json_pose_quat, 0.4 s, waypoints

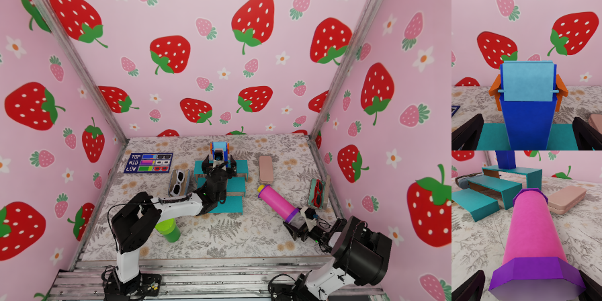R 280 -314 49, 68 69 -25, 71 -71 -3, 96. L 453 13 221, 99 7 -8, 7 -100 -2, 96. Camera -77 -64 900, 64 6 -76, 7 -100 -2
{"right": {"position": [0.280, -0.314, 0.049], "rotation": [0.247, -0.735, -0.293, -0.559], "gripper": 0.096}, "left": {"position": [0.453, 0.013, 0.221], "rotation": [0.031, -0.734, -0.020, -0.678], "gripper": 0.096}}

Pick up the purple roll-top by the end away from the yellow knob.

{"right": {"position": [0.284, -0.316, 0.047], "rotation": [0.230, -0.738, -0.303, -0.558]}, "left": {"position": [0.452, 0.013, 0.221], "rotation": [0.030, -0.735, -0.020, -0.677]}}
